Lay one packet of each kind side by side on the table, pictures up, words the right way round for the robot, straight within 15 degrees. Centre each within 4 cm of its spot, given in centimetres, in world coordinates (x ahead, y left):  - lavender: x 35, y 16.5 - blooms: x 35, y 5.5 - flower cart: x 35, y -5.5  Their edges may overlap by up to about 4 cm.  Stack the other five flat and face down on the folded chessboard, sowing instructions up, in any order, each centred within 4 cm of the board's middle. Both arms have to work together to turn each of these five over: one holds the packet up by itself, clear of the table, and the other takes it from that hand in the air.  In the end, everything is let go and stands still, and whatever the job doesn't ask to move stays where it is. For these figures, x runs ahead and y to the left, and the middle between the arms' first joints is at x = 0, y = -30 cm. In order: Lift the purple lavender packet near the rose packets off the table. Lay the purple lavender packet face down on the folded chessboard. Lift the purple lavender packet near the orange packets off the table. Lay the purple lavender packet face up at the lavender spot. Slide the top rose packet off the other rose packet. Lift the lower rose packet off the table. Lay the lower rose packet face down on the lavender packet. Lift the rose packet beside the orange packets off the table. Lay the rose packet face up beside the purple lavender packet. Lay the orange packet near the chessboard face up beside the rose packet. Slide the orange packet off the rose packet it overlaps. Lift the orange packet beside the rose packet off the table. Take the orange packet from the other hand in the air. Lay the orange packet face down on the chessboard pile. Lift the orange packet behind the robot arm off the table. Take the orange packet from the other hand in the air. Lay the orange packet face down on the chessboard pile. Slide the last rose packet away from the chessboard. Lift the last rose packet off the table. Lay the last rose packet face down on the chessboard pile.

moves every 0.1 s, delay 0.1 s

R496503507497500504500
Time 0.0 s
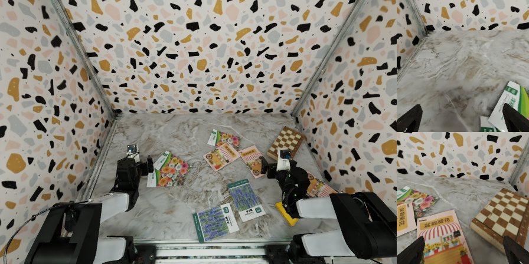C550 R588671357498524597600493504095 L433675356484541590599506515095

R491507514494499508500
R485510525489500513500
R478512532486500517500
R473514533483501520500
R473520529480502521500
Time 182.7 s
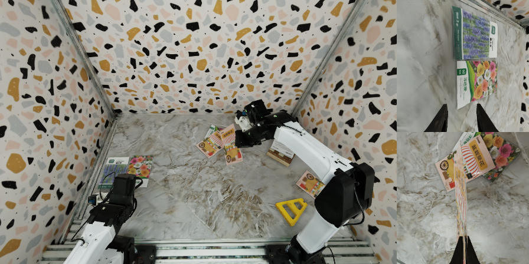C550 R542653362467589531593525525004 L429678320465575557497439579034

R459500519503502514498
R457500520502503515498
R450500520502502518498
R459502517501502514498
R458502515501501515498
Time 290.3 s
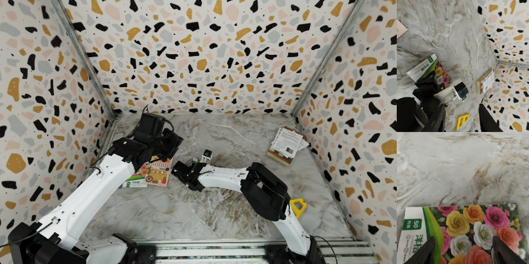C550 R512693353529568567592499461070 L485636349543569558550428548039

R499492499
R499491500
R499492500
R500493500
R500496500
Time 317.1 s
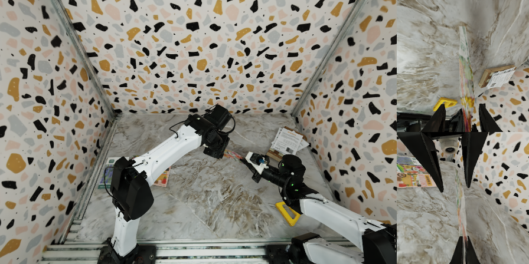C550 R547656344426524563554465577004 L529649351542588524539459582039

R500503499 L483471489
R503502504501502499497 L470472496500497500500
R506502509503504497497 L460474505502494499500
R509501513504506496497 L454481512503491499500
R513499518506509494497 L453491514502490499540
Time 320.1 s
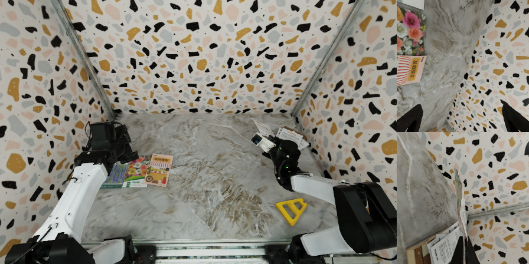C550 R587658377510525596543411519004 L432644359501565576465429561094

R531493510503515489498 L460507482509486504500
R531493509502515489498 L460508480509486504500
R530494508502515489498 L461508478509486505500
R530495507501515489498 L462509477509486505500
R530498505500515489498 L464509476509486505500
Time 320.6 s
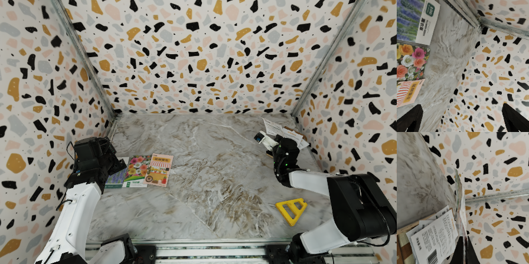C550 R596660379527524593533407514004 L418648351486559579458424549094

R530499504500516489498 L465509475509486506500
R530500503500516489498 L467509473509486506500
R533504501498517487498 L470508474509487506500
R536508500497519486498 L472508475508487506500
R533511498496518487498 L482504485506492505500
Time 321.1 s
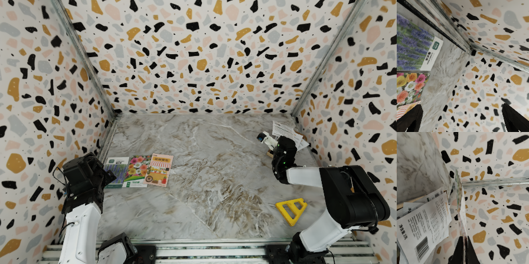C550 R607664379547523585520403515004 L403654339466551579452418532094

R528512497496516489498 L490500493504496504500
R519512498499511493498 L495497499503498504500
R513513500502507496498 L497498499502499503500
R508512502503504498498 L497500499501499503500
R506511502504503499498 L498501499
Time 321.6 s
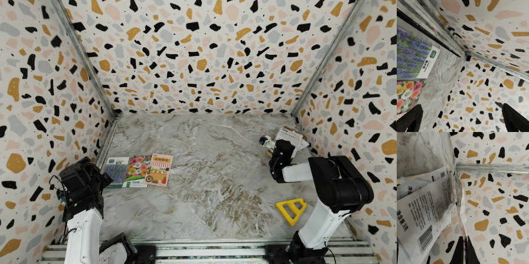C550 R614672378560523577511403520004 L400654336461547579453416527094

R505509501499503503514 L498502499
R505509500494503507510 L499501499
R505512500489503511518
R504510500488502513510
R502509500487501515516
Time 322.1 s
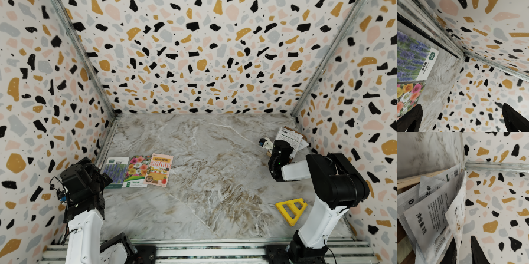C550 R615677378561530574516405526020 L400655336460546579455415526094

R501514498485501515511
R490512486488501512506
R480508473492501508500
R484504474496501505500
R483496475498501503500
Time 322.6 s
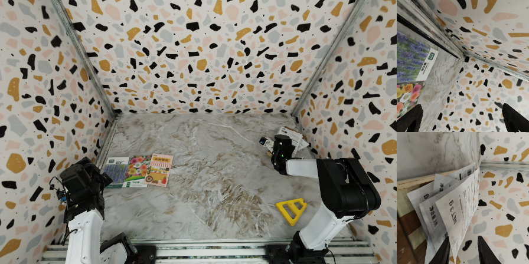C550 R612678376556546569527411538034 L400655336459546579455415526094

R487488476499503502500
R490474477499504501500
R491463481500503501500
R496462484499504501500
R512468483500506502500
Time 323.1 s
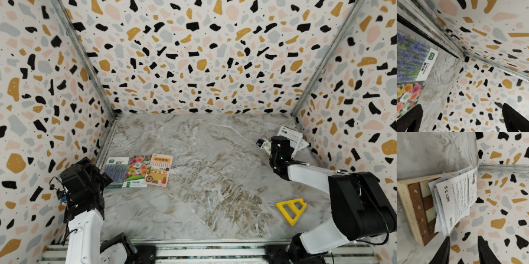C550 R606670369554548569528412538034 L400655336459546579455415526094

R525474480501508503500
R532482477501509504500
R536488474501509505540
R534495472501508505540
R531500472501507506540
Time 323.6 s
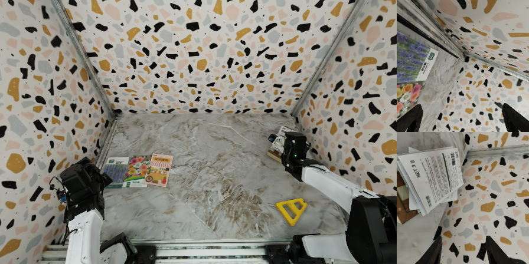C550 R615658362559546566534411531063 L400655336459546579455415526094

R530501470502507506522
R529500470504507506512
R526500470504506506500
R524500471505506505500
R520501473505505505500
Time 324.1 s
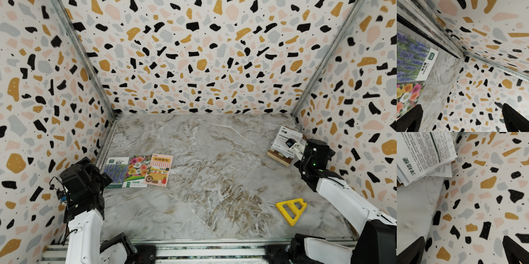C550 R629656350564546561541412523094 L400655336459546579455415526094

R517502476504505505500
R513501481504504504500
R509501486503503504500
R507504487502502503500
R506504489502502503500
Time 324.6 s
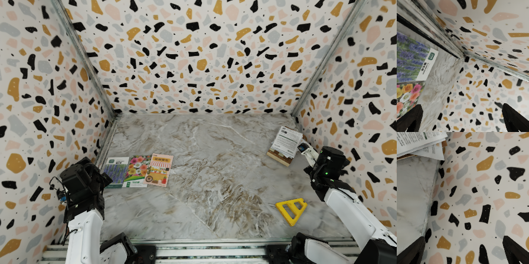C550 R636655342567545559545412516094 L400655336459546579455415526094

R505504489502502503500
R504502491502502503500
R504502491502502503500
R504503490502502503500
R504504490502502503500
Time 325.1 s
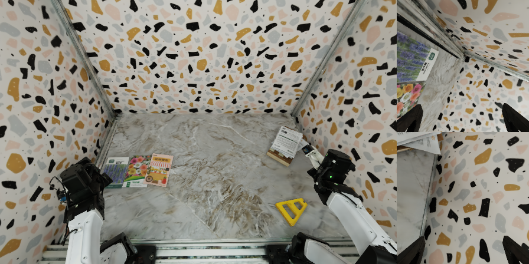C550 R638655339568544558547412512094 L400655336460546579455415526094

R502505492
R500504495
R499504497
R499504497
R499504497
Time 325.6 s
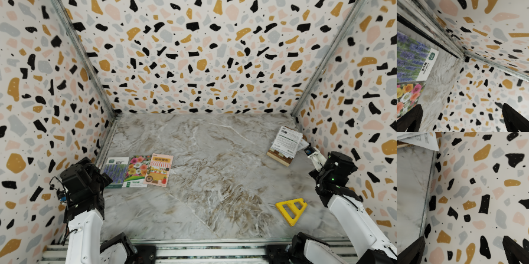C550 R639655338568544558547413511094 L400655336460546579455415526094

R499504497
R500503498
R500503498
hold
hold
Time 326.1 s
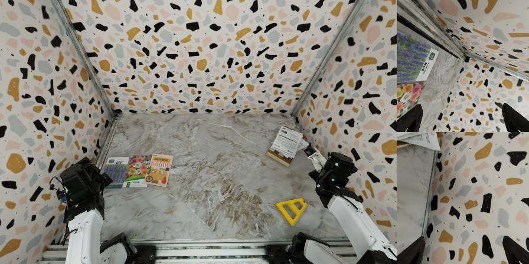C550 R639656337568545558549413510094 L400655336460546579455415526094

hold
hold
hold
hold
hold
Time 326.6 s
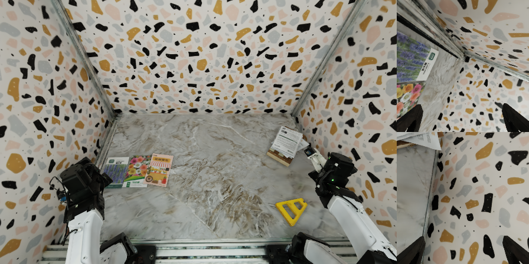C550 R639656337568546558549414510094 L400655336460546579455415526094

hold
hold
hold
hold
hold
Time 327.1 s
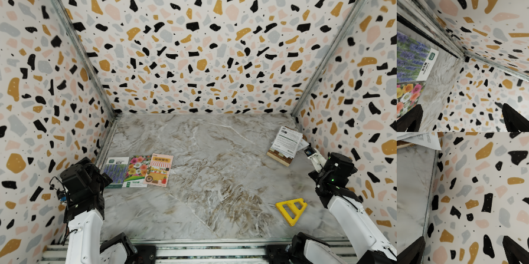C550 R639656337568546558549414510094 L400655336460546579455415526094

hold
hold
hold
hold
hold
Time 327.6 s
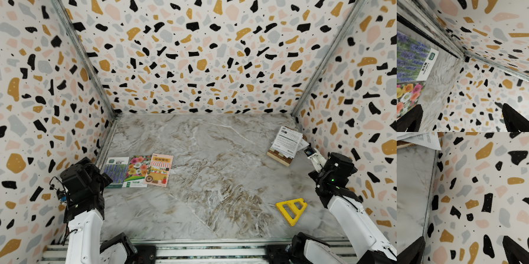C550 R639656337568546558549414510094 L400655336460546579455415526094

done
